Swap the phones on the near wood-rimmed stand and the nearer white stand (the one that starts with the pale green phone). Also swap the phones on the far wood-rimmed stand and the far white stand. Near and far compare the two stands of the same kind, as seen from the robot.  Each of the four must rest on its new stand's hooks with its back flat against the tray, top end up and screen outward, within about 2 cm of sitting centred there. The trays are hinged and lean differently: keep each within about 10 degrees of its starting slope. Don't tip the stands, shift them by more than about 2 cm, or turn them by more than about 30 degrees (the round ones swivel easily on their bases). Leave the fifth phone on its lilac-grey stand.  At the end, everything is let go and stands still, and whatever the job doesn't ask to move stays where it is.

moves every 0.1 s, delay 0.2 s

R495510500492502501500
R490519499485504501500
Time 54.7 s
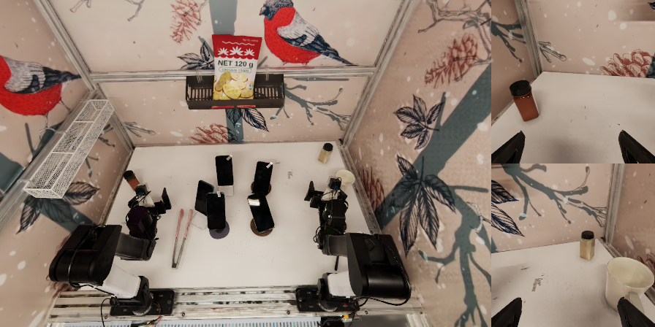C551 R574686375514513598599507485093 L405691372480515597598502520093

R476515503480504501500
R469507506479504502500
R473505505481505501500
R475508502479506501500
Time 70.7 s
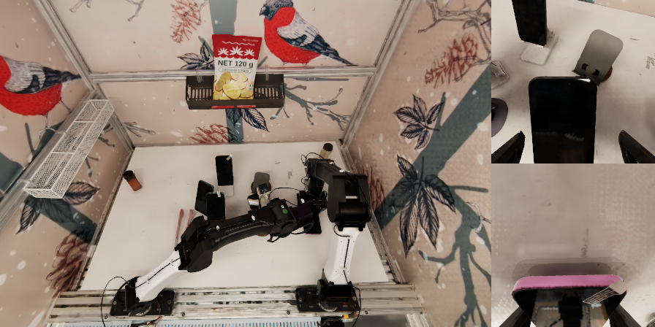C551 R565723363501598479600498497071 L514696355476566571594497535093

L492509506
L492506506499499501500
L494500505
L495498503
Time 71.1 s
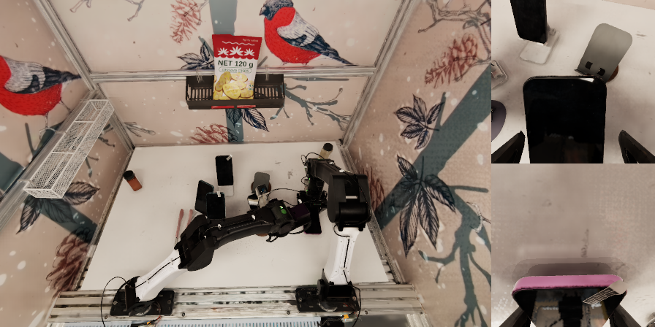C551 R565723363501598479600498497071 L513700357474566570594500535093

L496497501
L496498501
L496498501
L496498501
L496497500
L497497500
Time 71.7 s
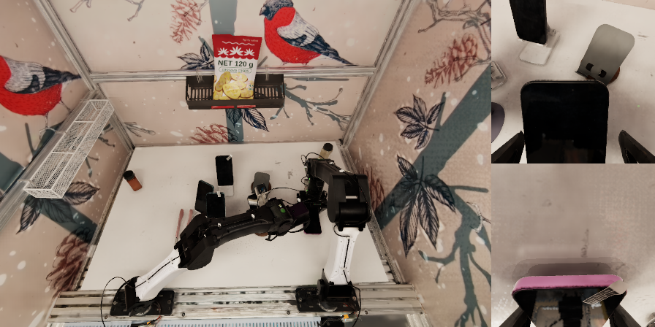C551 R565723363501598479600498497071 L512701358474566570594500535093

L498495500
L499494499
L500494499
L501494500
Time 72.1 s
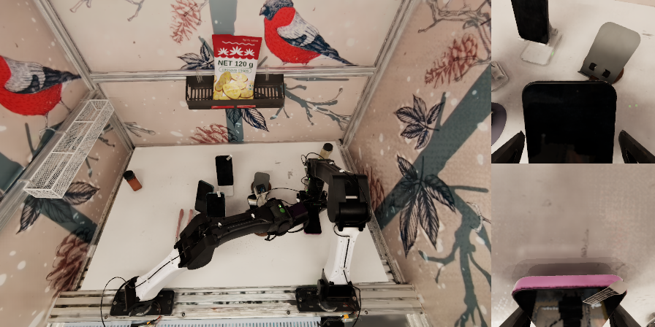C551 R565723363501598479600498497071 L511701358472566570593501536093

L501496500
hold
hold
hold
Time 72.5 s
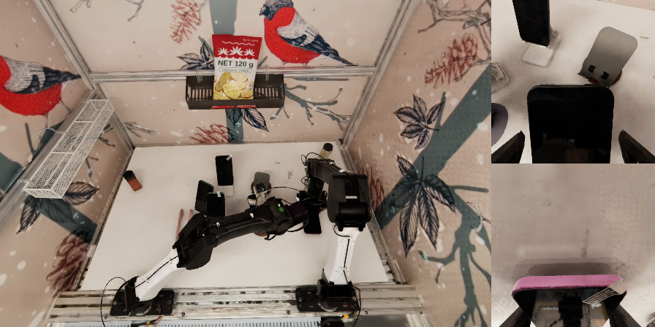C551 R565723363501598479600498497071 L511700358473566570593500536093

L501501500500500500463
L501501500500500500463
L501501499500500500480
L501501500500500500485
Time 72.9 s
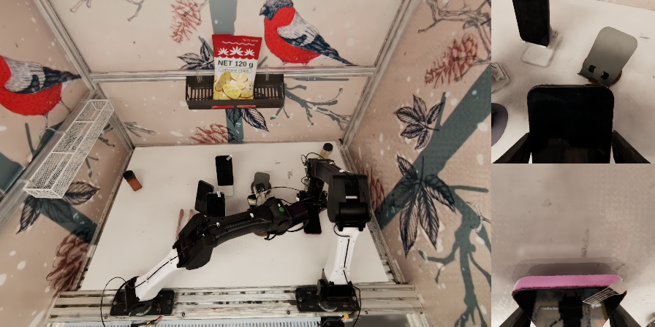C551 R565723363501598479600498497071 L511700358473566570593500536072

L501501500500500500485
L501501500500500500484
L501494501502500499490
L501488503504500498490
L502478503504500496490
L502468503505500494490
L501455505505501491490
L500443506504502488490
R500500500500500500521 L493439511502502488490
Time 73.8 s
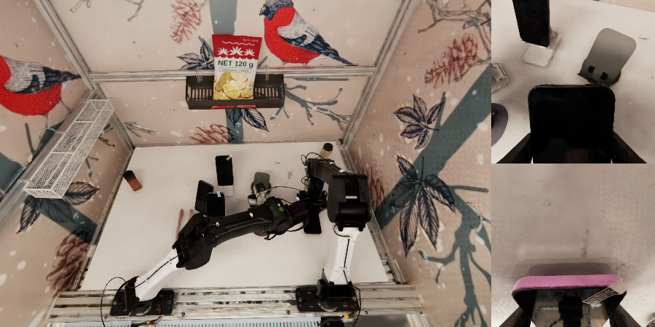C551 R565723363501598479600498497071 L511695358476566571594496535072

R500500500500500500521 L486443517500502489490
R500500500500500500517 L482450521499502491490
L487465516499502494490
L485469513498503495490
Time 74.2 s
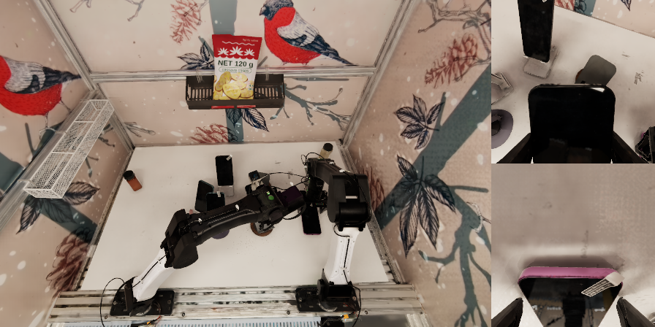C551 R565723363501598479600498497091 L506679363483569570593487535072

L483468512497504495490
L478463513497505494490
L482467511499504494490
L477468512499504495490
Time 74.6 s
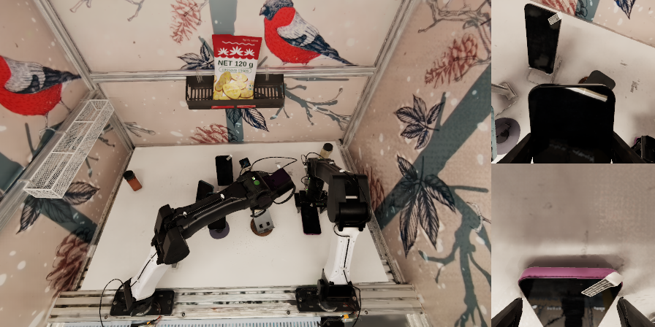C551 R565723363501598479600498497091 L502673366487573567593485534072

L476473511498506496490
L473475512496507496490
L480480510498506496490
R500495498499500500500 L477479510499506496490
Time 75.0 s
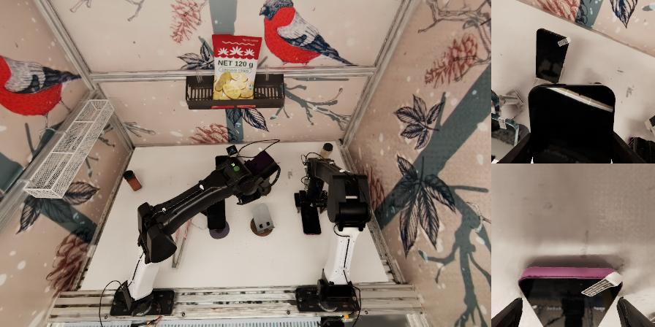C551 R565723363501598479600498497091 L491663371492576565593481533072

R500490497498500500500 L475482508498507496490
R499485496497500500500 L470481510497508496490
R500486498 L478482510499507495490
R499481503500501500500 L476485509500507496490
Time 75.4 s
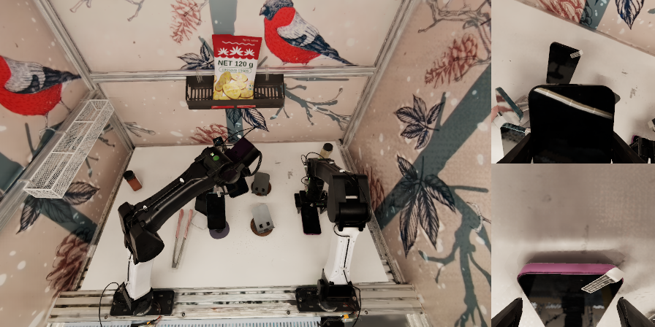C551 R565722362501597477600498497091 L482659373496579561593481530072

R498476507502501500500 L474491506499508497490
R496470512504502500500 L470493507498509497490
R497475509503502500500 L478491509500507497490
R485475509506502500500 L477494509501507497490
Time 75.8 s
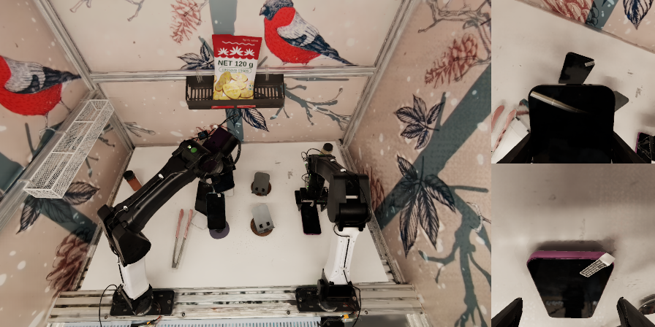C551 R565716365501598478600498496091 L469657375499582557594482528072

R474475511508501500500 L476499506500508497490
R464472515512500500500 L470504505499508498490
R470476515511501500500 L477500507501506498490
R471477514512502501500 L478502507501506498490
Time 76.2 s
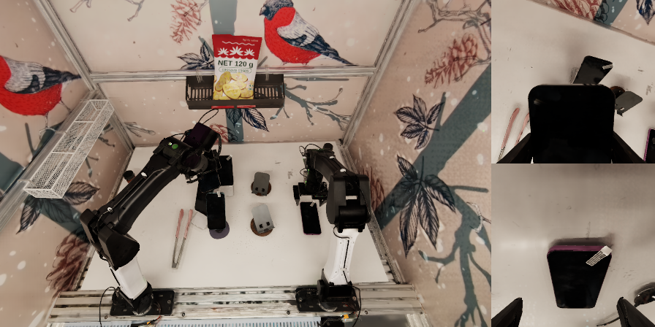C551 R558710367502599484600498498091 L457659375500585552595484526072

R470478516513503501500 L479506506501507498490
R464476518515502501500 L474512504499507498490
R468478518514501501500 L478508506501506498490
R468478519515502501500 L480509505502506498490
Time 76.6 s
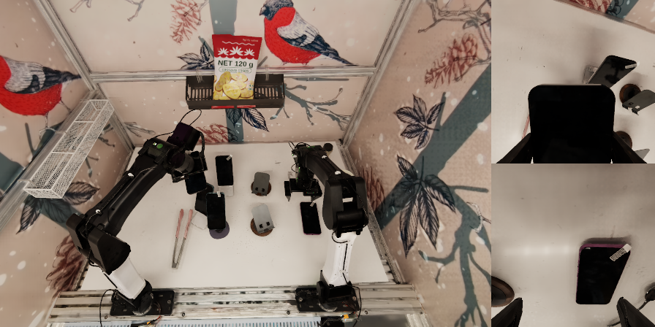C551 R550706369502600491600498498091 L448663375501588548596486525072

R467478520516503501500 L481511504502506499490
R461476521518502502500 L476516502501506499490
R468478519516502501500 L481511505502505499490
R469478521517502501500 L481513504502505499490
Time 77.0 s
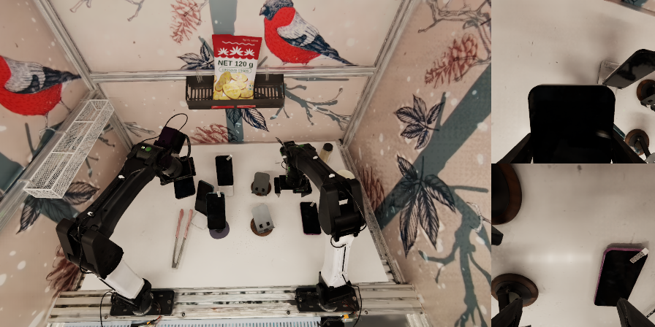C551 R539701372501600500600499500091 L438669373501590543596488523072

R468478523518503501500 L482515502502505499490
R462477524520502501500 L477520499501505499490
R468478521518502501500 L481514502502504500490
R468478523518502501500 L482515502502504500490
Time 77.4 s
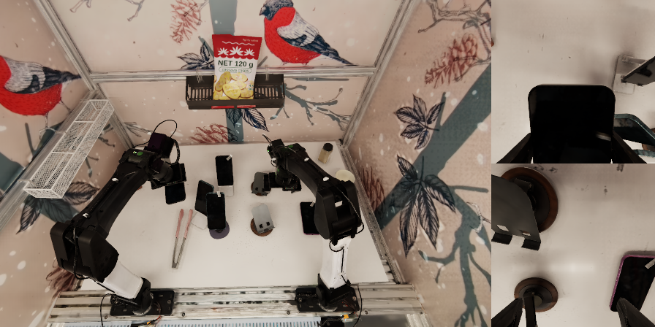C551 R529698374501599510600499501091 L429676370500593538597490523072

R467477526519503501500 L482517501503505500490
R460476528521502501500 L477523496502504500490
R467481524518502501500 L482517498502504500490
R467486524517503500500 L484516499503504500490
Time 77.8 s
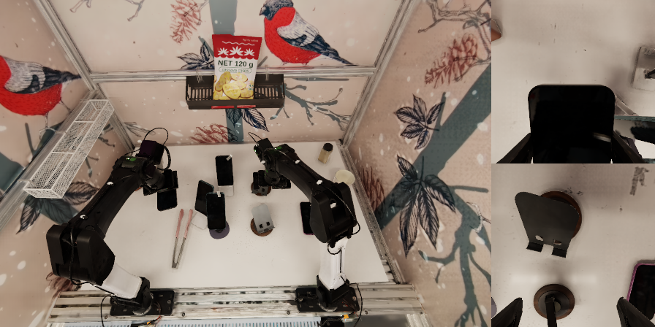C551 R519693377500597523600499503091 L420683366499594533597493523072

R467488526517503500500 L484518499503505500490
R460487528518502500500 L478524494502504501490
R466491524515502500500 L483518497503504501490
R466489523515502501500 L484518497503504501490
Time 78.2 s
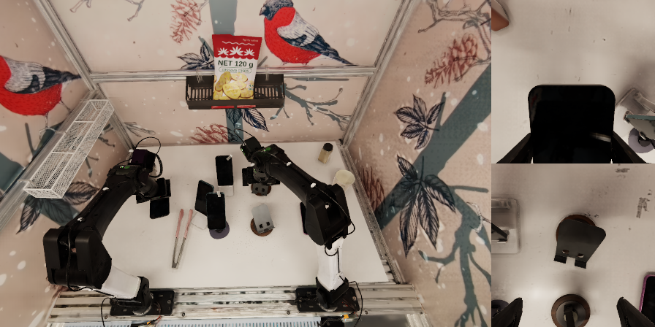C551 R509689381500593536600498504091 L413691362498596529597496522072

R466487524516502501500 L483519496504504501490
R459484525517502502500 L479524491503504502490
R465487521515502502500 L484519494503504502490
R465487520515502502500 L486520496504504502490
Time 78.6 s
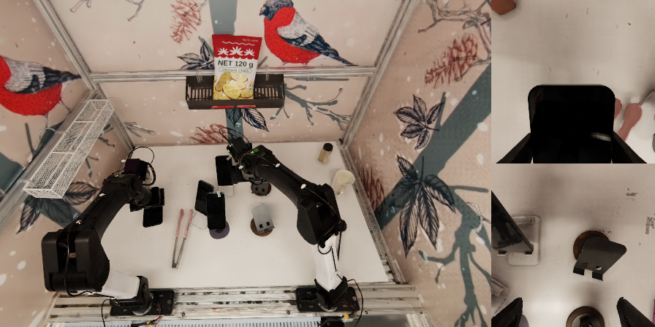C551 R499686385500589545600497506091 L406699357496596526598498521072

R465486520515502502500 L484522497505503502490
R462484521516501503500 L482525494505502502490
R462485519516501504500 L487528497505502502490
R467487516514501503500 L494525504506502501490
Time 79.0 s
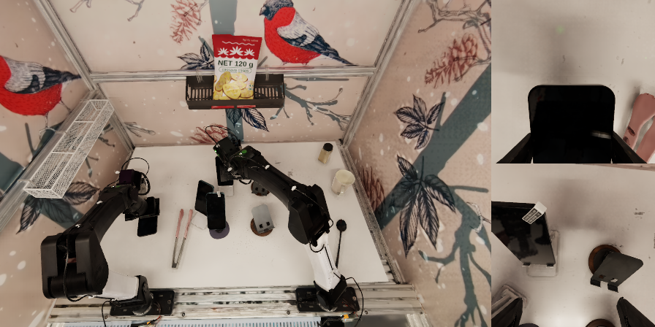C551 R487682388497583555600497508091 L400708350494597524598501521072

R472489517513502503500 L499522509506502501490
R479491516511503503500 L499515512506502500490
R483494513510503503500 L499515510505501500490
R485495512509503503500 L500517507503501500490
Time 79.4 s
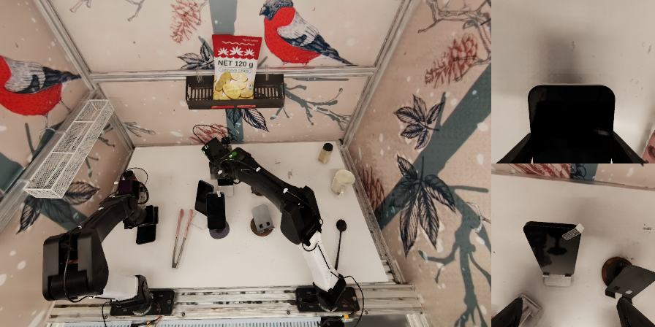C551 R481680389496579561599497510091 L399713349493596526598502520072

R484495512508502503500 L500518505
R483495512508502503500 L500518504
R485496511507502503500 L500513505
R488496509506502503500 L501513504501501499490
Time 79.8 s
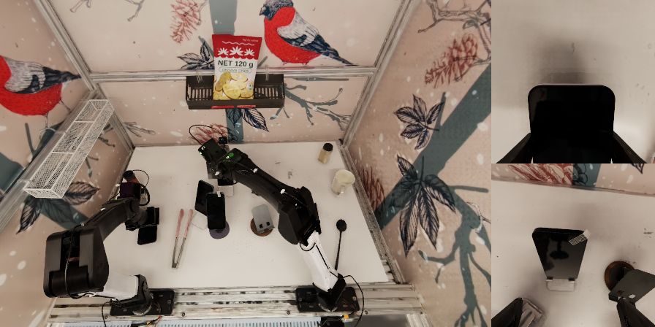C551 R479679390496578563600497510091 L399717350493596526598502520072

R490497509506502503500 L501513503
R491497509506502503500 L501515501
R491497509506502503500 L501514500500501499490
R491497508505502503500 L501511501
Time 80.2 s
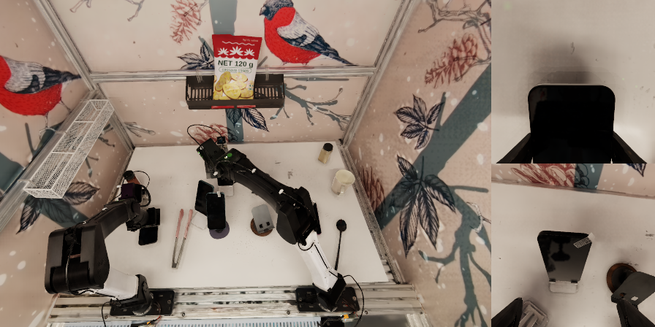C551 R478679390496577564599497510091 L399719350493596526598502520072

R492499507504502503500 L501508503
R494499505503502502500 L501507503
R497498503502501502500 L501507503
R499496502 L501506502
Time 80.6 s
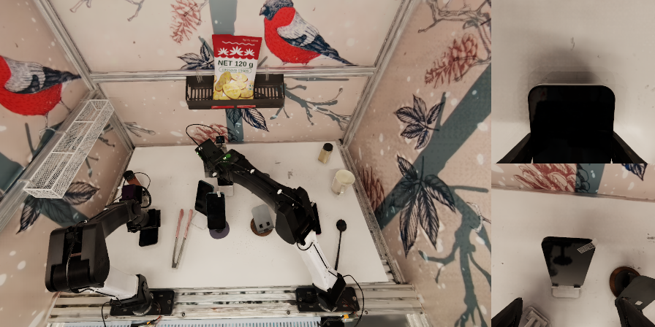C551 R476679392496575566600499508091 L399720350493596526598502519072

R500497501 L501504501
R501498500
R501498500
R501499500
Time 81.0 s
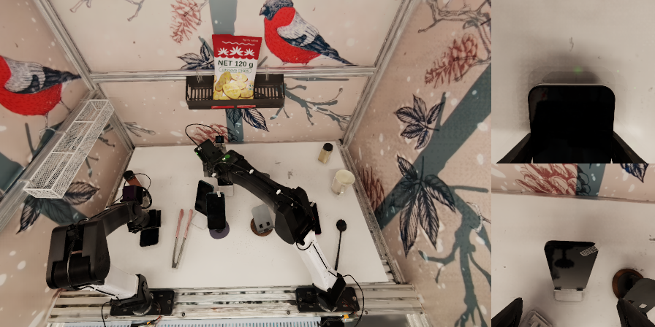C551 R475679393495574567600500508091 L399722350494596527598501519072

R501499499
R501499499
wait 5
R500506506500501500500
R499512512500502500500
R497520520500503501500
R495527524
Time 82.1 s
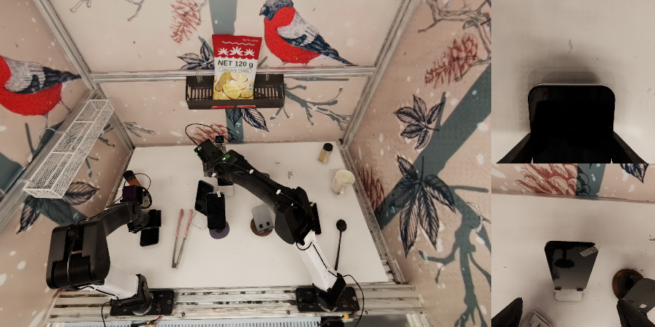C551 R475678393495574568600500508091 L399722350494596527598501519072

R498529523499503500500
R500526521
R499520517
R497516515
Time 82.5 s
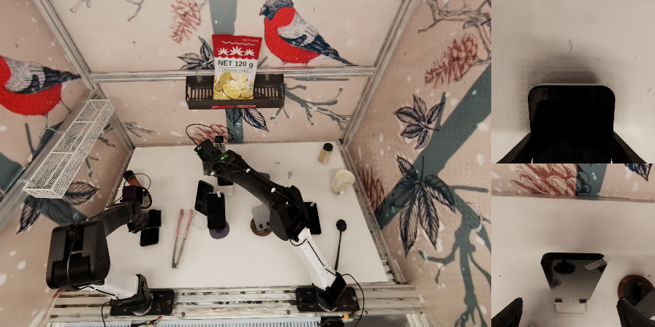C551 R474685399497574567600499505091 L399722350494596527598501519072

R497515513
R497515512
R498516511
R498515511
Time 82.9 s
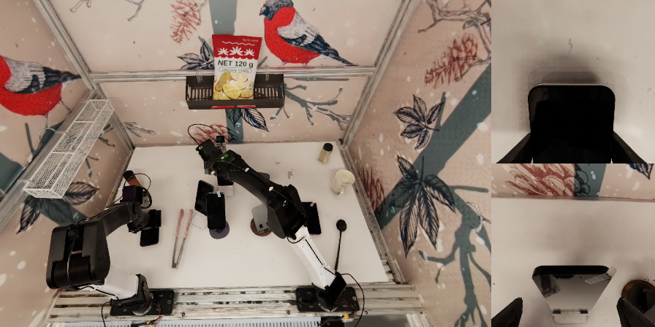C551 R474687402497573568600501504091 L399722350494596527598501519072

R499516511
R499515510
R498513507
R498511506
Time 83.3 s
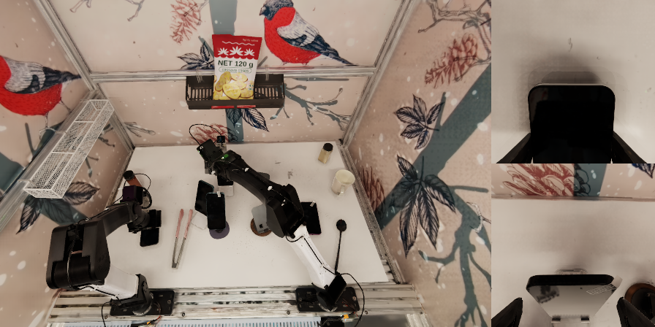C551 R474689404497573568600501503091 L399722350494596527598501519072

R498510505
R498510504
R498510504
R499509503
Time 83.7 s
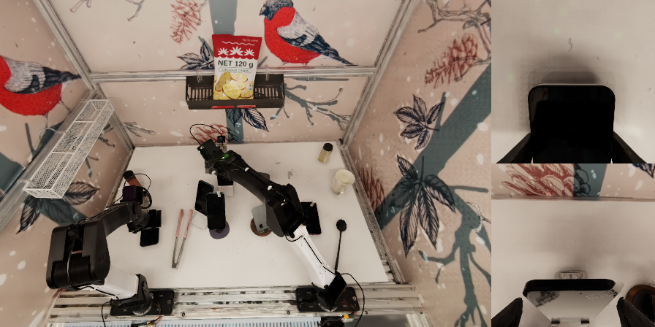C551 R474690404497573568600501504091 L399722350494596527598501519072

R499506502
R500502501
hold
hold
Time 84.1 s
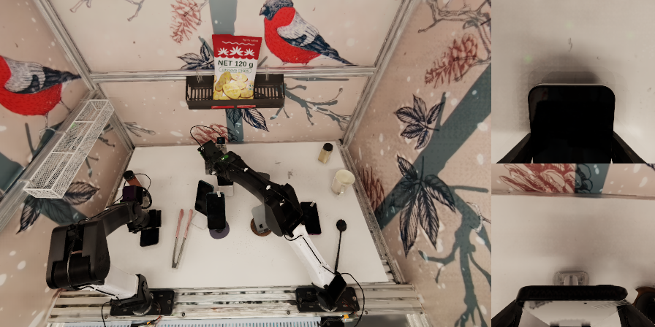C551 R474693405497574567600500504091 L399722350494596527598501519072

hold
hold
L500500500500500500521
L500499500500500500521
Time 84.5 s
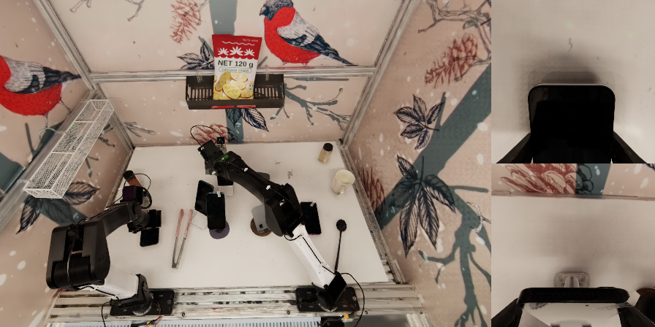C551 R473692405496574567600501505091 L399722350494596527598501519074

L500500500500500500517
hold
hold
hold
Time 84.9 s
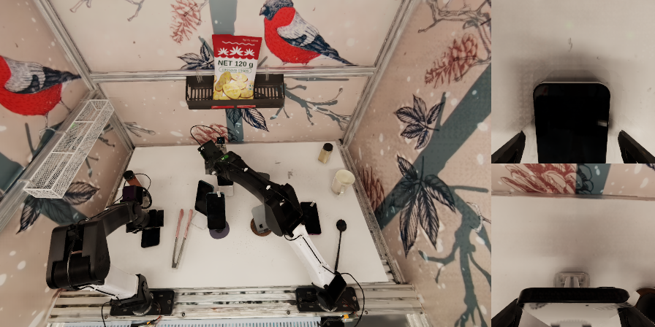C551 R473692405496574567600501505091 L399722350494596527598501519092

R501499500499501499464 L501494494498500500500
R501499500499501499464 L502488488496500500500
R500499500500501499480 L504473488498501500500
R500501500500500499484 L504457494503502500500
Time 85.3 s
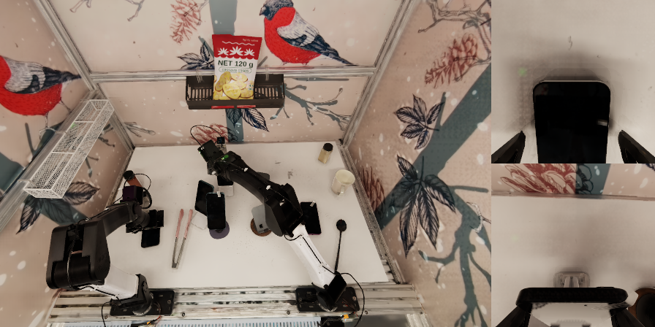C551 R474692405497574567600501505071 L400722348495597524598501519092

R499500500500500500484 L503460500505502501500
R499500501500500500484 L511461503509507501500
L518464502510512500500
L519467502510512500500
